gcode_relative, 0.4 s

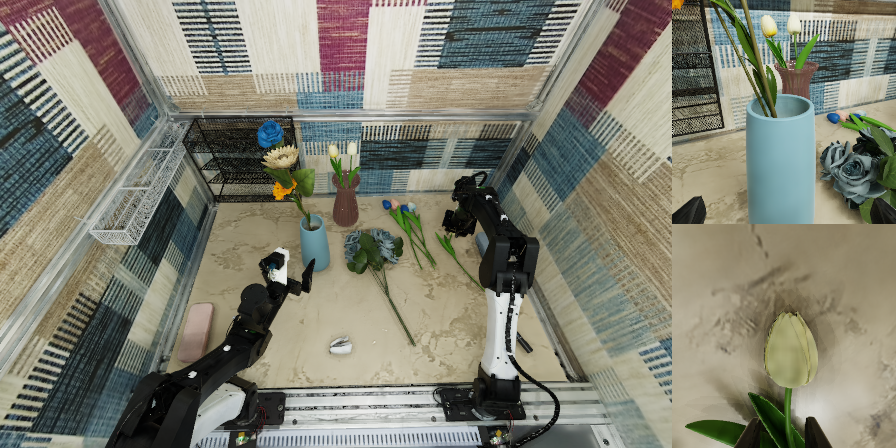R 516 -357 44, 18 -7 -98, -42 -91 -1, 26. L 329 172 202, 92 -39 -1, -39 -92 0, 90. Camera -85 59 870, 62 0 -78, -2 -100 -2

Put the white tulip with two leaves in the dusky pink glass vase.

T1 G91 G1 X0.0 Y0.1 Z-2.0 A-0.1 B-0.3 C-0.1 S25.6
T2 G91 G1 X0.0 Y0.0 Z0.0 A0.0 B0.0 C0.0 S90.8
